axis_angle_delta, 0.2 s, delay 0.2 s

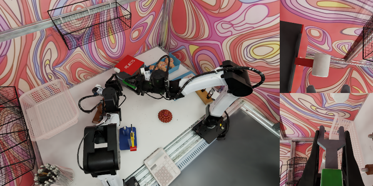R 377 -4 229, 81 56 -15, -8 -15 -99, 45. L 457 25 215, 82 -58 -1, 11 14 98, 37. Camera -49 218 805, 48 -33 -81, -59 -81 -1

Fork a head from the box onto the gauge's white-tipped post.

right position: 0.0 0.0 0.0; gripper: 0.0
left position: 0.0 0.0 0.1; rotation: -0.83 -0.54 0.14 0.2; gripper: 5.9
